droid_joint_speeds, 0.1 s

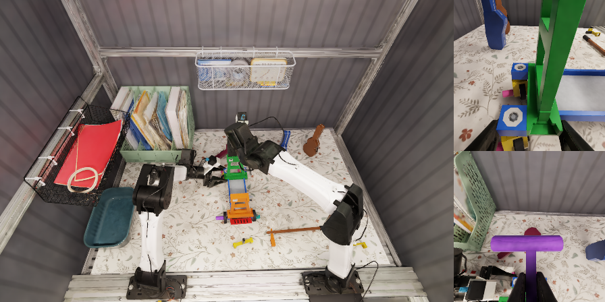R joints 45 112 110 -37 33 25, 438 8 282, 84 8 -53, 7 -100 -3, 9. L joints -9 129 75 -1 70 53, 426 72 57, 6 -96 -27, -100 -6 0, 58. Camera -107 67 894, 63 -1 -78, -2 -100 0

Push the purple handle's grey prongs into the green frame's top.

[0.01, 0.00, -0.12, 0.07, 0.01, -0.01, 1.00, 0.00, 0.00, 0.00, 0.00, 0.00, 0.00, 0.81]
